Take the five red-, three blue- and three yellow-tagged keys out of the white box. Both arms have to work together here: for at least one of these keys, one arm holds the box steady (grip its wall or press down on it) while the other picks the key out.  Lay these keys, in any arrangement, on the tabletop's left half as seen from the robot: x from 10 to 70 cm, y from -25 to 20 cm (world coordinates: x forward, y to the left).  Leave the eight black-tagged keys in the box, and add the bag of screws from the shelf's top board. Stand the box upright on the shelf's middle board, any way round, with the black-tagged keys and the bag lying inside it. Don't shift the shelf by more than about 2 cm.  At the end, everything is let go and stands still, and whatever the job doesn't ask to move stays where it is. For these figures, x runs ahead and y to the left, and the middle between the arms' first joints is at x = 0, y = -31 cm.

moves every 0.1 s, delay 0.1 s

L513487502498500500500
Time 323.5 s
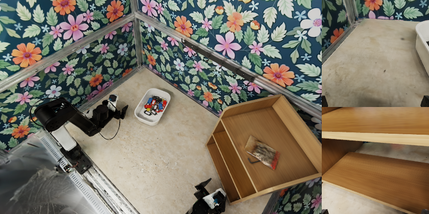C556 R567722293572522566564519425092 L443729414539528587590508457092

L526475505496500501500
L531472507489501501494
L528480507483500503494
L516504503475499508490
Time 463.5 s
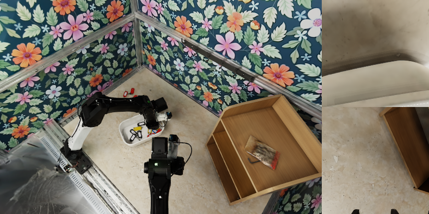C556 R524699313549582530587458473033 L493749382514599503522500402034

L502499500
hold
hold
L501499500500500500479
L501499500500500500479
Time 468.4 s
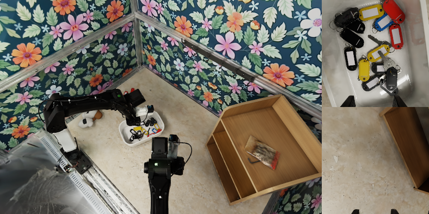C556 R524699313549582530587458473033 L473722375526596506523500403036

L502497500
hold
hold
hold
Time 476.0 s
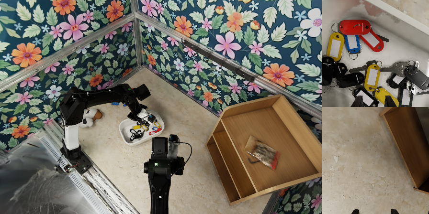C556 R524699313549582530587458473033 L478729379528595484446502416024

L484473501500465505510
L488485500499478504500
L492492498499488502500
L495493497500494501500
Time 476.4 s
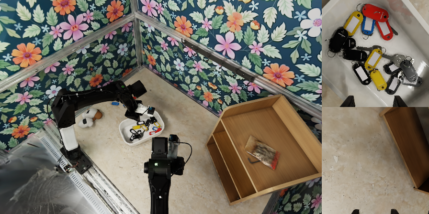C556 R524699313549582530587458473033 L474723381527596493475501403037

L497493497500497500500
L497493496
L498492497
L499493498
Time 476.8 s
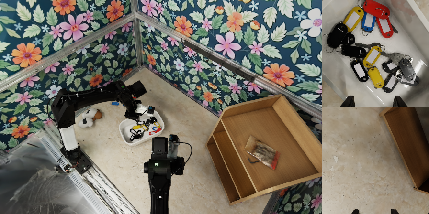C556 R524699313549582530587458473033 L473722381526596494479499402037

L500495499
L500498499
hold
hold
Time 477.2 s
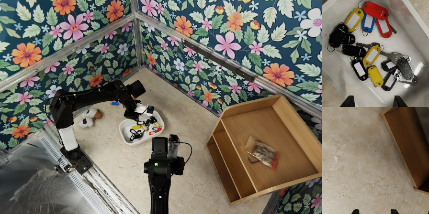C556 R524699313549582530587458473033 L473721381527596494479500402037

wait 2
L494507499501486500500
L486515498502472501500
L482520498503461501500
L486518503505455499500
L489518508506451498500
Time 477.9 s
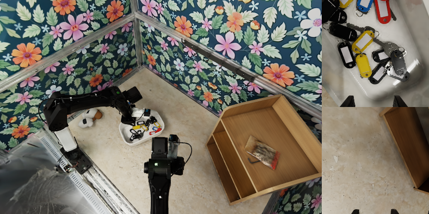C556 R524699313549582530587458473033 L466727376522598499501499400037

L489518509507449498500
L496511511506462498500
L502504512505475497500
L506498513504486496500
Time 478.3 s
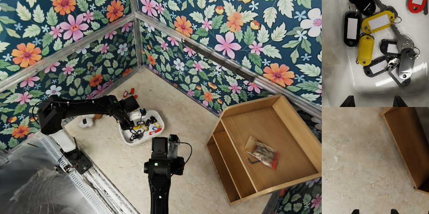C556 R524699313549582530587458473033 L461733376517598511540503408037

L506498510503492497500
L504499508503496498500
L504499507503497498500
L503499506502498499500
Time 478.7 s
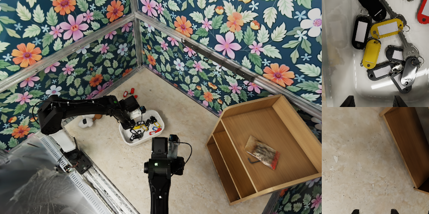C556 R524699313549582530587458473033 L462732377518597514548504412037

L502500504
L501500502
hold
hold
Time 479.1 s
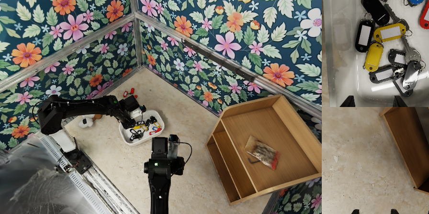C556 R524699313549582530587458473033 L462732378519597516549505413037

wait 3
L505512506
L508522510
L509524510500501500500
L507524509
L505521507
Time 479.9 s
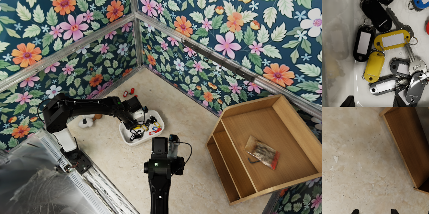C556 R524699313549582530587458473033 L465737380518597516549505413037

L502522505
L500522503
L498520502
L498517502
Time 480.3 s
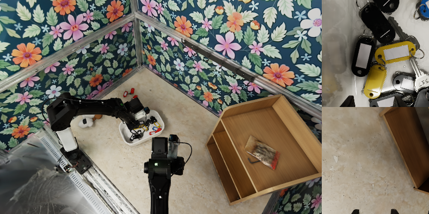C556 R524699313549582530587458473033 L467742382519597517549505413037

L497513501
L496514500
L496515500
L495517500
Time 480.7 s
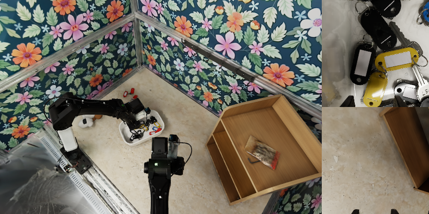C556 R524699313549582530587458473033 L468744383520596517549505413037

L495515499
L494512499
L494509499
L493509498
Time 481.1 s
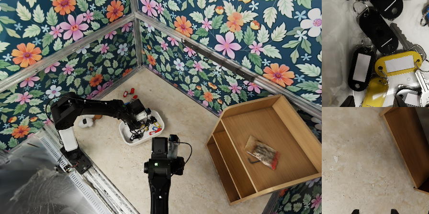C556 R524699313549582530587458473033 L468746383520596517549505413037

L493509498
L493509497
L494507498
L496504498
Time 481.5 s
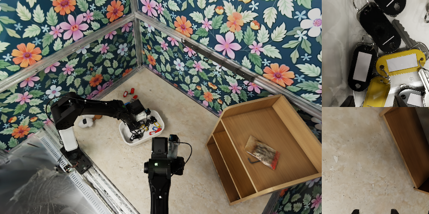C556 R524699313549582530587458473033 L467747383519597517549506413037

L498502499
hold
hold
hold
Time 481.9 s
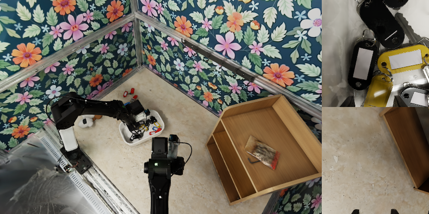C556 R524699313549582530587458473033 L466748383518597516548506413037

hold
L501502499
L501505499
L501508499
L501509499
L501506500
L501503500
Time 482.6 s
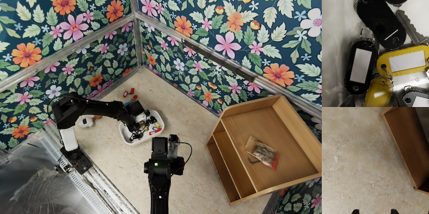C556 R524699313549582530587458473033 L466750383518597516548506413037

L501502500
L500502500
L500502499
L500502499
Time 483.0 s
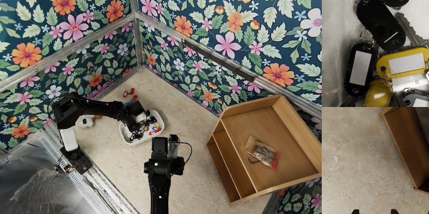C556 R524699313549582530587458473033 L467750383519597516548505413037

L499502499
L500502499
L500502499
L499502499
L499502499
L499502499
L499502499500500500477
L499502499500500500477
L498502500500500500487
L497501500500500501492
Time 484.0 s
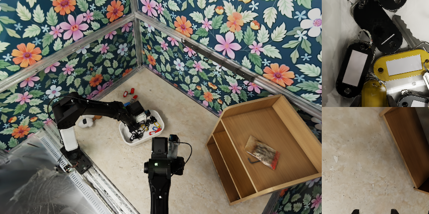C556 R524699313549582530587458473033 L467750383520597516548504412022

L497501500500500501492
L497501500500500501493
L497501500
L497501500
L496490499
L495478498
L494462496
L494445495
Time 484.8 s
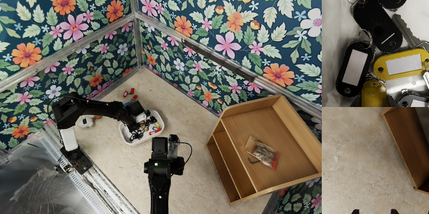C556 R524699313549582530587458473033 L466750382519597515548504412022

L508429491501500496490
L519423488501500494490
L532429479500500494490
L538438471497500494490
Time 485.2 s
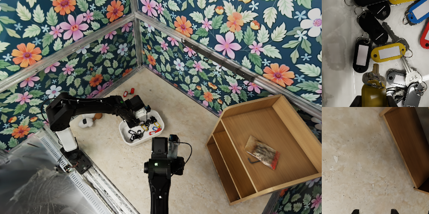C556 R524699313549582530587458473033 L470734380521597515548503412022

L525457477497499496490
L508477487497497499490
L495492494497497502490
L494493498499497502490
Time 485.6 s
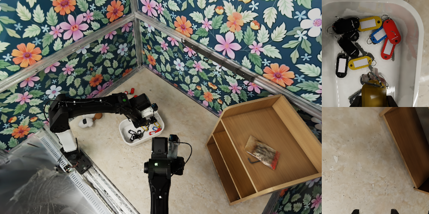C556 R524699313549582530587458473033 L479723374526596513546500411022

L498490499
L499489500
L501488501
L502489502
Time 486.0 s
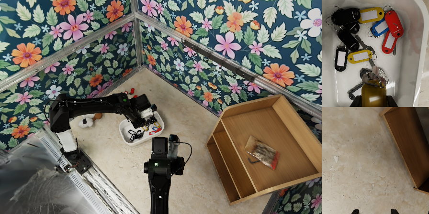C556 R524699313549582530587458473033 L478723373523597512548500412022

L502491501
L501493501
L500495501
L500495502
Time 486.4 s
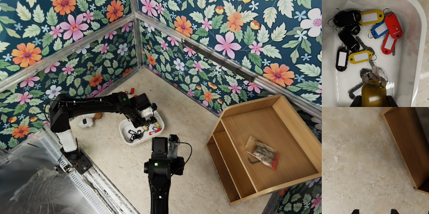C556 R524699313549582530587458473033 L478722373523596512548499412022

L500495501
L500496501
L501498500
hold
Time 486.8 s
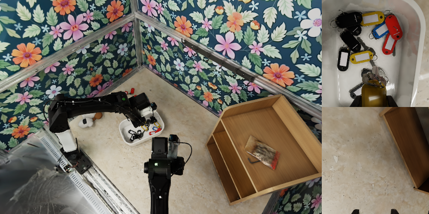C556 R524699313549582530587458473033 L478721374524596513549500413022

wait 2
L482501520500514502508
L464501539500527504500
L448502554500538506500
L441504554499546508500
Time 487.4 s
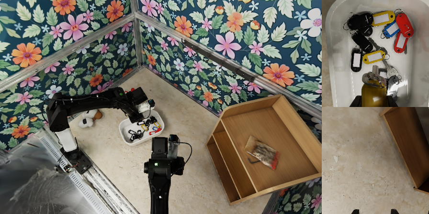C556 R524699313549582530587458473033 L472720383524596513540502408022

L444506545498553508500
L449505542496557508500
L459528532495550507500
L466550520493543507500
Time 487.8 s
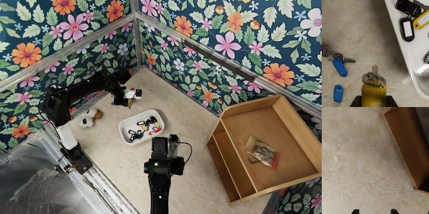C556 R524699313549582530587458473033 L453718405521597508503507400022

L475565504492531504500
L482571498493521502500
L483566499495512499500
L482559504497507497500
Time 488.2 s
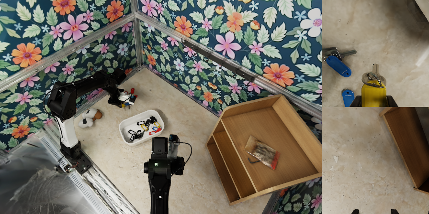C556 R524699313549582530587458473033 L443734409514599499475502403022

L483548506497505496500
L486541505497504497500
L491536500497504499500
L496527494495503499500
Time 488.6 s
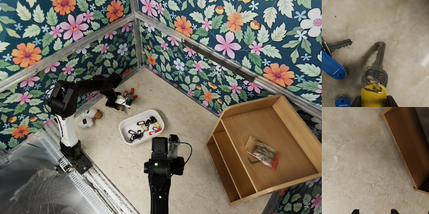C556 R524699313549582530587458473033 L437744412516599499473504404022

L499517493496502499514
L498515492495502499513
L497515490494501499508
L497515489494501500500
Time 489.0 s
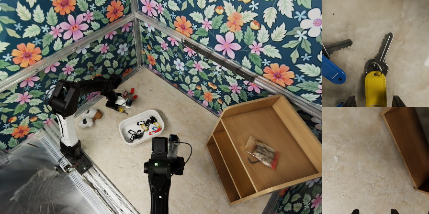C556 R524699313549582530587458473033 L437746413517599501471506404035

L497514489494501500500
L499509492495501499500
L501504495
L501500498
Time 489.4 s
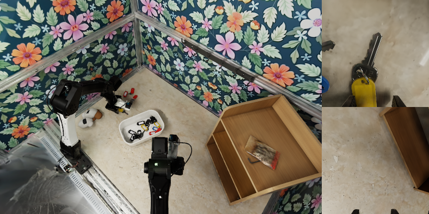C556 R524699313549582530587458473033 L436750411517599496470501404035

L500475498
L499451498
L499428499
L500411500
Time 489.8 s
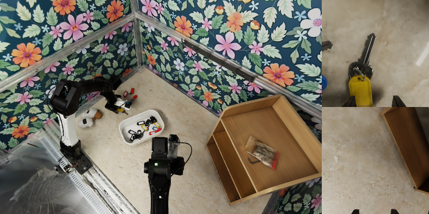C556 R524699313549582530587458473033 L437745410517598493470499405035

L511417486501507499500
L521431471499515500500
L539461455497526500500
L554481445497535500500
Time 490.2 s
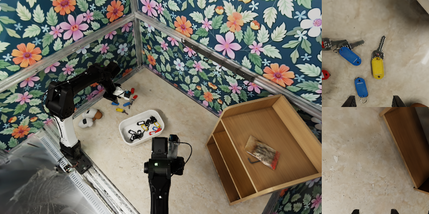C556 R524699313549582530587458473033 L442723411519598497463504407035

L561493445498539498500
L563498451499539497500
L563504457499538496500
L562508459500537496500
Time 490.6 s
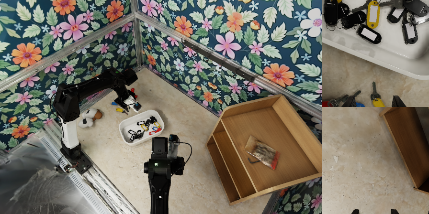C556 R524699313549582530587458473033 L462721394518597487430504429035

L545521470500528497500
L528533481500519498500
L513526492501510498500
L506515500502504498500
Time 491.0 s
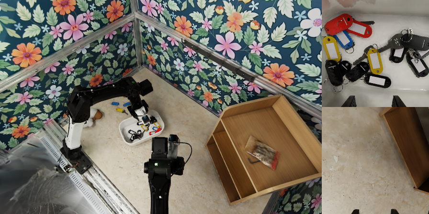C556 R524699313549582530587458473033 L475730383515597480412504452035

L506503501502502498500
L506497501502501498500
L504497499
L503497499
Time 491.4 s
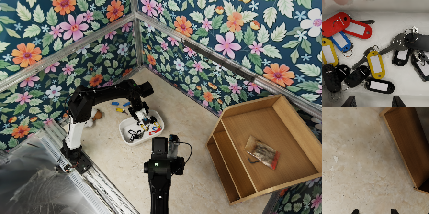C556 R524699313549582530587458473033 L476732384516597480411505454035

L502497499
L502497500
L502498500
L502497500
L502498500
L501498500
L501498501
L501498501
L501498501
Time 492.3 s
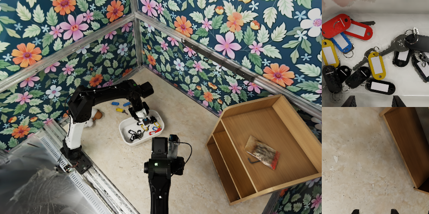C556 R524699313549582530587458473033 L477732384516597480411505454035

hold
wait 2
L501512495
L503522491
L502525489
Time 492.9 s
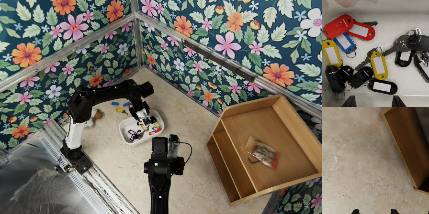C556 R524699313549582530587458473033 L477733383517597481411506455035

L502526491
L503524497
L502524498
L501524498
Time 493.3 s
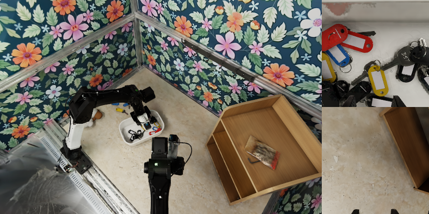C556 R524699313549582530587458473033 L479738380517597481411507455035

L499524497
L498523497
L496520497
L496519497
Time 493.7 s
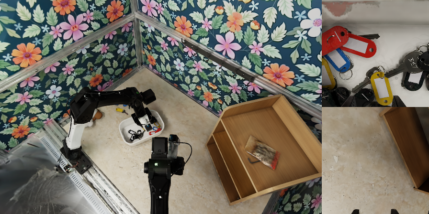C556 R524699313549582530587458473033 L480742380519597482411509455035

L496520497499500503500
L496522496498500503500
L495520496498500503500
L494517496498499503500
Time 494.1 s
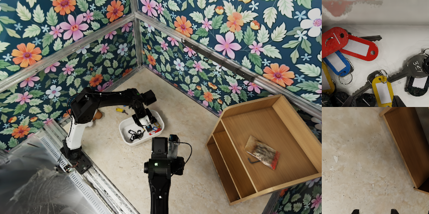C556 R524699313549582530587458473033 L481744380519597482411509455035

L494514496498499503500
L495512496498499503500
L494512496498499503500
L494512496498500503500
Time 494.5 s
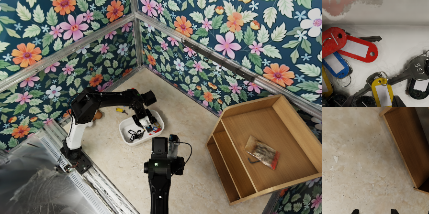C556 R524699313549582530587458473033 L481745380519597482411509455035

L494511497498500503500
L496508498
L498503499
hold
